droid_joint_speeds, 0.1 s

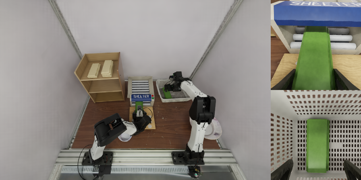R joints 1 124 108 -47 0 -1, 533 -290 106, 44 2 -90, 4 -100 0, 89. L joints -59 117 50 28 -53 -33, 337 14 38, 92 2 -39, 2 -100 0, 71. Camera -42 39 795, 64 1 -77, 0 -100 -1

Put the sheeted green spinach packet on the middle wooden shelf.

[0.00, 0.00, 0.00, 0.00, 0.00, 0.00, 0.00, -0.16, -0.07, 0.04, -0.25, -0.11, -0.18, 0.29]
